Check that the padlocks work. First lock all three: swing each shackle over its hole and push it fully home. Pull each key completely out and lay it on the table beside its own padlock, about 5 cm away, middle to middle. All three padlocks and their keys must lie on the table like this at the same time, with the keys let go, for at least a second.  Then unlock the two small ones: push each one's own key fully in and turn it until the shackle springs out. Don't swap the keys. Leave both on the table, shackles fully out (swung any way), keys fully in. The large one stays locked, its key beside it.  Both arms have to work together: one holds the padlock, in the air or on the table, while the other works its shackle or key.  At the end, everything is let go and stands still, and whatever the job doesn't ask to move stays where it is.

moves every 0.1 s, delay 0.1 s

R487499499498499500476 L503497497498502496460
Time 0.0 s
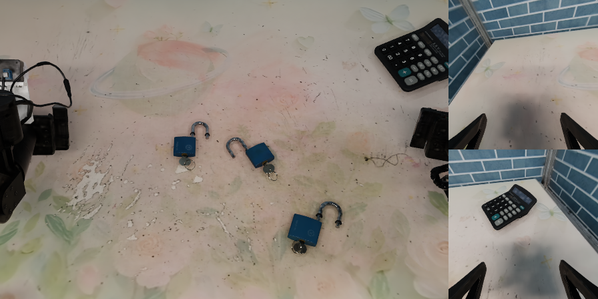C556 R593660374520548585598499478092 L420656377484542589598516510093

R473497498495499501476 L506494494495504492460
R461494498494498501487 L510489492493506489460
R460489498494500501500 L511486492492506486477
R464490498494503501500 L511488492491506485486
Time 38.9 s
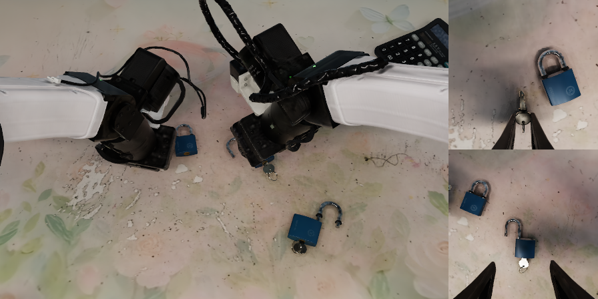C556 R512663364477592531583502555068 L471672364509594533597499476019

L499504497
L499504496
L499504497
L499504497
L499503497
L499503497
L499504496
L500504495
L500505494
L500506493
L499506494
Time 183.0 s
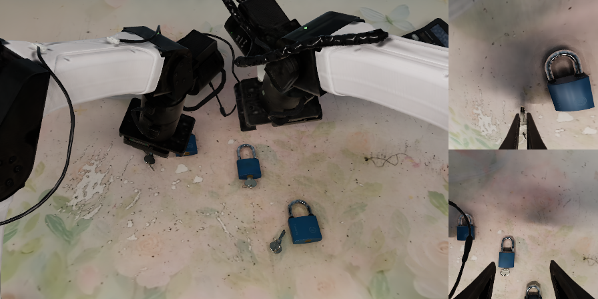C556 R516653369492593537598501518068 L469667366482597514595521479009

L505454488501501478500
L511456485500502477500
L514458481499502475500
L512465483499502479500
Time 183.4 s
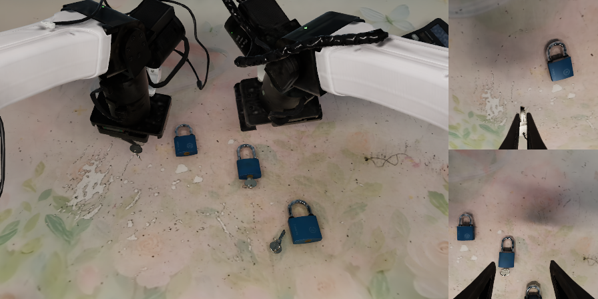C556 R516653369492593537598501518068 L467657362498599512598505481009

L513457483500501476500
L516453482501501474500
L515460484501502477500
R488501501 L516456481501502476500
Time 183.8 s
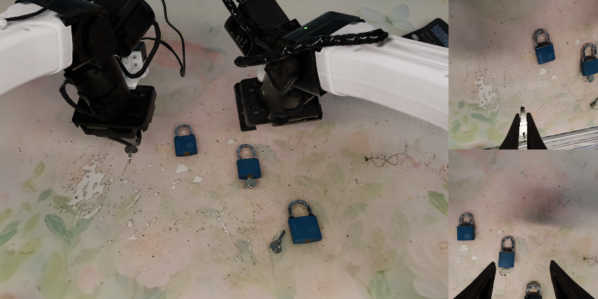C556 R516653369492593537598501518068 L466647356517598507598484485009

R477503501 L518455478500502474500
R477503502 L516462482501502477500
R467507501 L517459482502501477500
R463510501 L518459482502502477500
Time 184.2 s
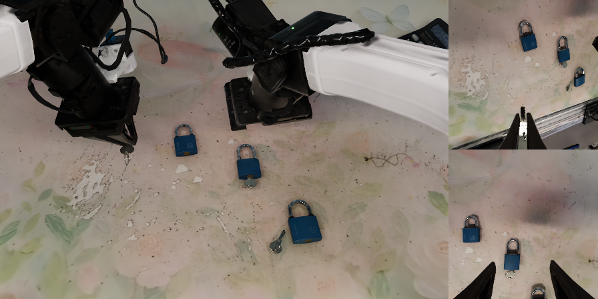C556 R512653370492592537598501519068 L467640351531595504594470487009

R460510503 L518459482501501476500
R458514502 L518456481501501475500
R460516500 L519454479501500474500
R463516501 L519456479501501475500
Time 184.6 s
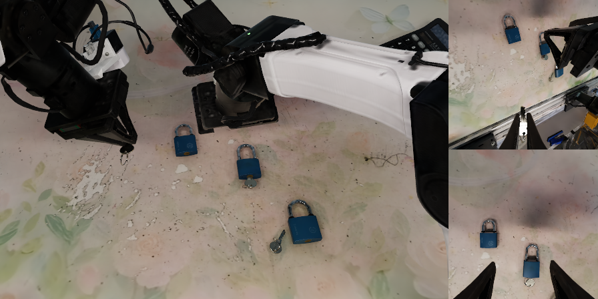C556 R498657371491592538598501520068 L469631345548588501587452490009

R464521500 L520454478501501474500
R465526500 L521453478501500473500
R468527500 L520455479501500474500
R476531499 L521451476501500472500
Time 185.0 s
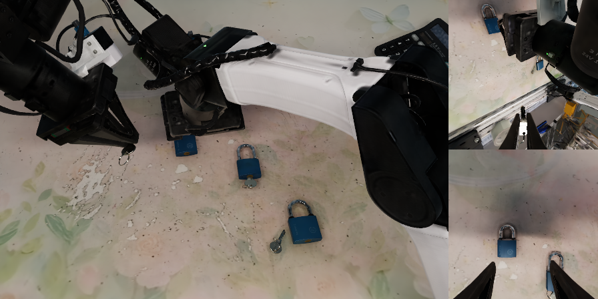C556 R487664372492593537598501519068 L471623339563578499578437495009

R482531500 L523447475501500470500
R488523502 L520454480503501474500
R490519503 L521450480503501473500
R491517503 L522449481503501471500
